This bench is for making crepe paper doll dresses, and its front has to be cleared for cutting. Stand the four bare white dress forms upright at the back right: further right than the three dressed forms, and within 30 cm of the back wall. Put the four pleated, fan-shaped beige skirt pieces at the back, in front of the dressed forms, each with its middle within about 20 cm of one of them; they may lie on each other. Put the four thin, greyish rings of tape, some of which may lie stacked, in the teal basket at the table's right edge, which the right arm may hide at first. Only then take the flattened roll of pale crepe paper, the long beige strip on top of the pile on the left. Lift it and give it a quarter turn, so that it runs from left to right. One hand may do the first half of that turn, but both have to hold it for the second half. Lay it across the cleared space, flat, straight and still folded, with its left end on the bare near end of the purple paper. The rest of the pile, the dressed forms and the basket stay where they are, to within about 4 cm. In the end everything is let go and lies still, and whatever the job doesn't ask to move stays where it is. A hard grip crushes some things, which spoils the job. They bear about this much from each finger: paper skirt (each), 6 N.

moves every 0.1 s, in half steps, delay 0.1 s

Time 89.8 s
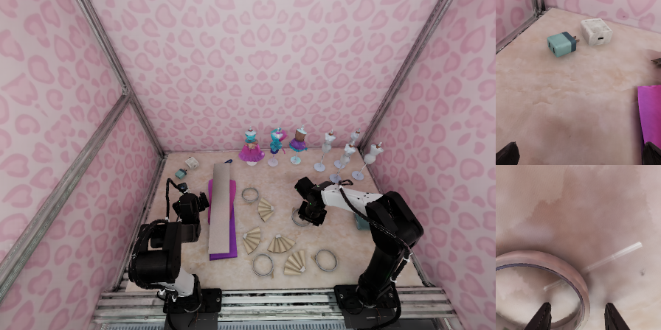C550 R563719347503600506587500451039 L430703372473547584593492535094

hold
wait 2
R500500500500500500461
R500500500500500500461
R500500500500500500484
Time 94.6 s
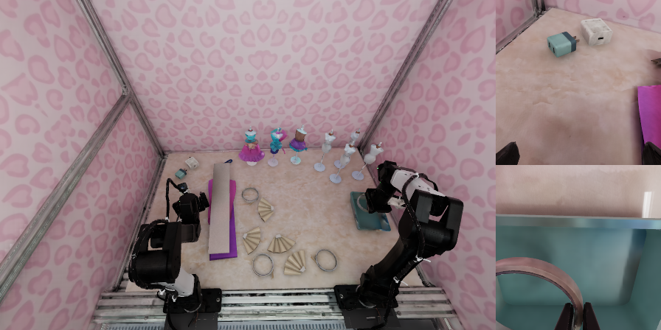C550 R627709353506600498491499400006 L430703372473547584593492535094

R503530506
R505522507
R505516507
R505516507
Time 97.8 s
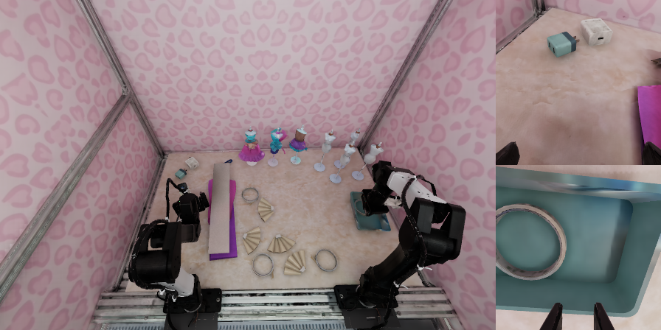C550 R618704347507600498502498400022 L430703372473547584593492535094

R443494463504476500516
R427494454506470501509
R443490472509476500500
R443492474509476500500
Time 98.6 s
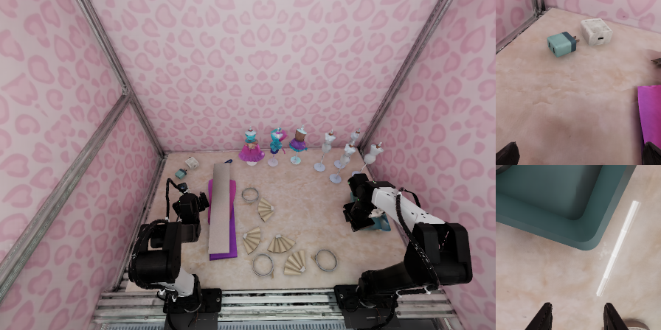C550 R598705334507600498530496405037 L430703372473547584593492535094

R441498466508480502500
R426500456505476503500
R443498467505482503500
R444498468505484503500
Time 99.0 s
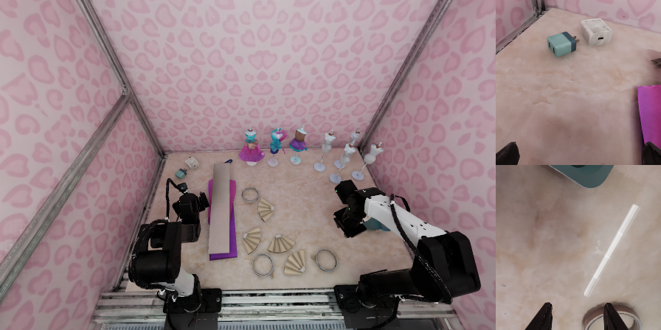C550 R588705328507600501543497410037 L430703372473547584593492535094

R439500461504484502500
R425502449504478502500
R445498462505486503500
R455500465503488504500
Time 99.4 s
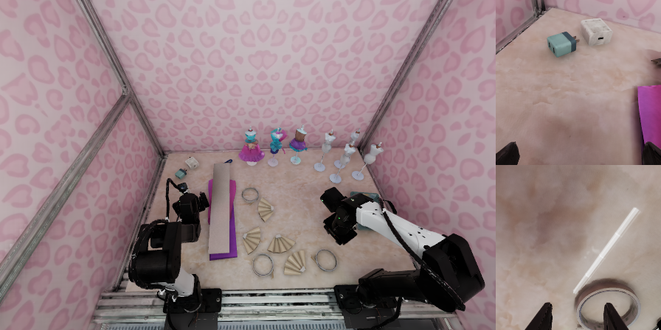C550 R578706321507600502555498417037 L430703372473547584593492535094

R458498469503490504500
R456500468503488504500
R460500469503490504500
R469500477503494504500
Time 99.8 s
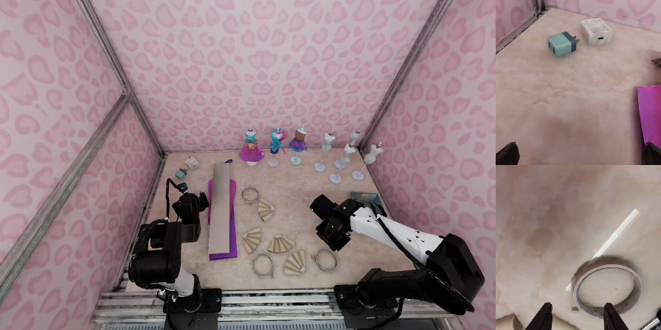C550 R571706317507600503562498421037 L430703372473547584593492535094

R474498481503496504500
R479498484503496504500
R480500487
R482500488501496503500
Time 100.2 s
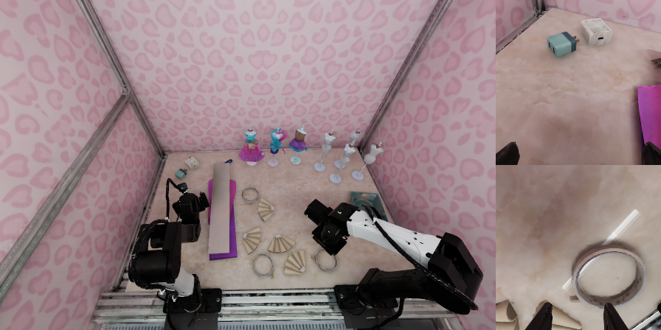C550 R568706315507600503564498423037 L430703372473547584593492535094

R482500488
R482500488501496503500
R484500492
R488500496
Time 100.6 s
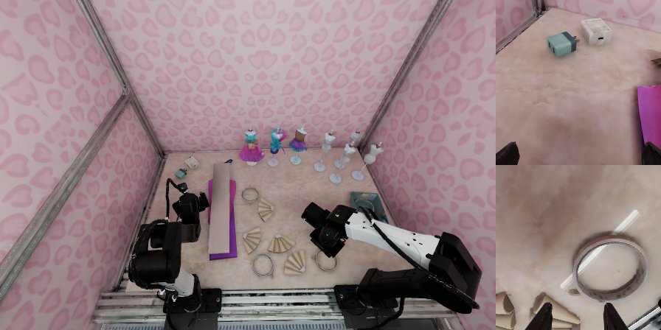C550 R566706313507600504566498425037 L430703372473547584593492535094

R492500498
R492498498
R494498499
R493498501
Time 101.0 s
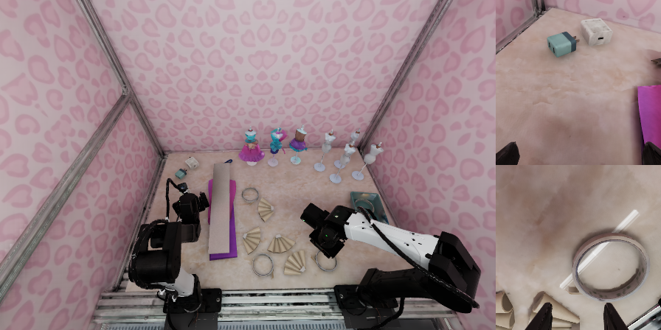C550 R566707313507600504566498425037 L430703372473547584593492535094

R493498501
R493498501
R496498500
hold
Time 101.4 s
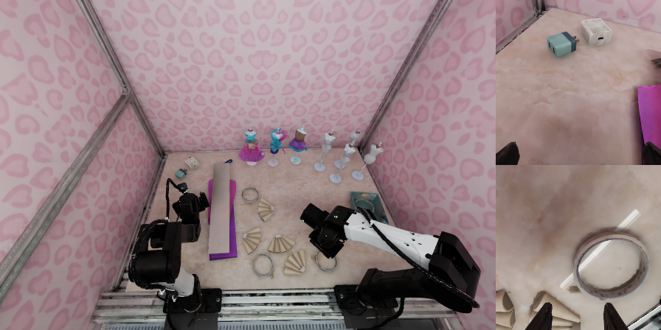C550 R566707313507600504566498425037 L430703372473547584593492535094

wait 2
R498520499
R501536498
R502546496
R503546499
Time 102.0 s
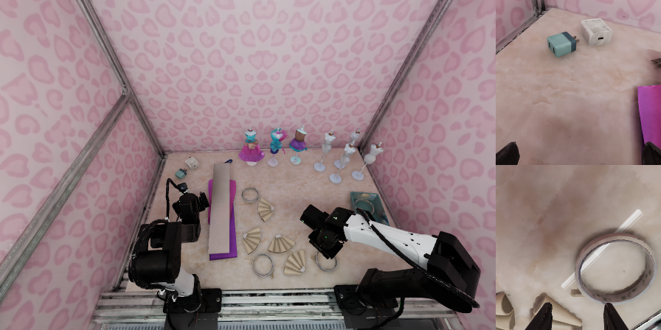C550 R566710313506600504566499425037 L430703372473547584593492535094

R498540504
R498536504
R501530503
R504528502
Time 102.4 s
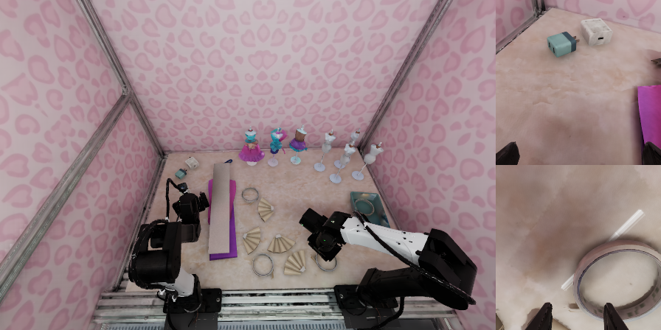C550 R565715313505600505566500425037 L430703372473547584593492535094

R504528500
R505528498
R505526498
R505520498
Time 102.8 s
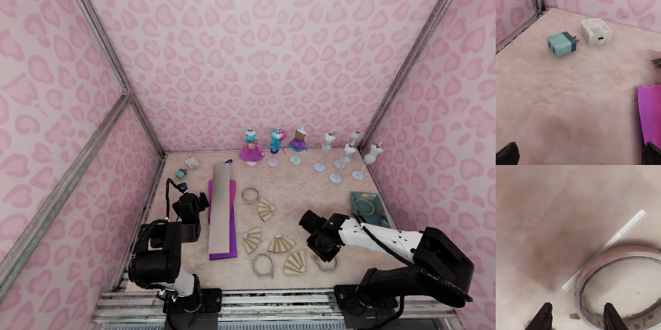C550 R565718313505600505566501425037 L430703372473547584593492535094

R505514498
R506512497
R507510495
R510510494
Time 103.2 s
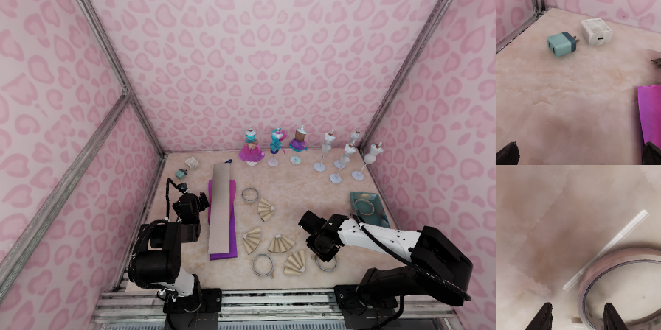C550 R565718313504600506566502425037 L430703372473547584593492535094

R510510494
R507510495
R505506498
hold
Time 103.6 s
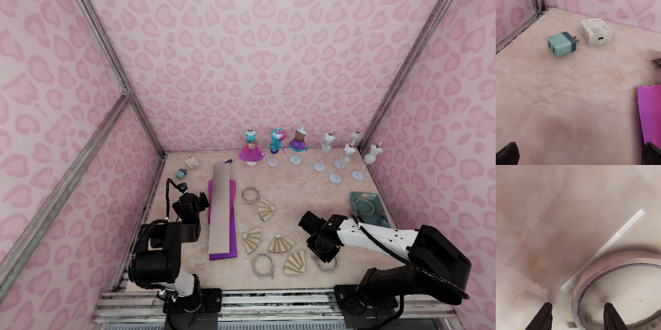C550 R566719313506600504566499425037 L430703372473547584593492535094

hold
hold
hold
R500500500500500500463
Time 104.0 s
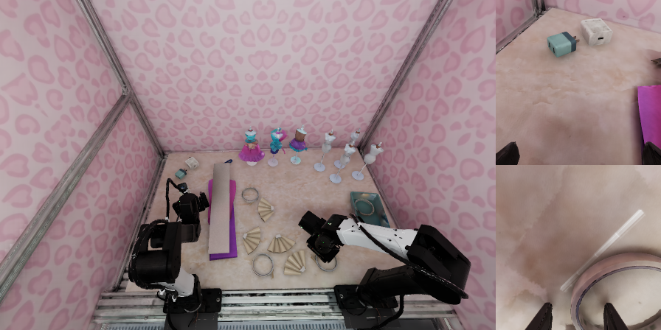C550 R566719313506600504566499425037 L430703372473547584593492535094

R500500500500500500463
R500500500500500500484
R500500500500500500495
R500500500500500500495
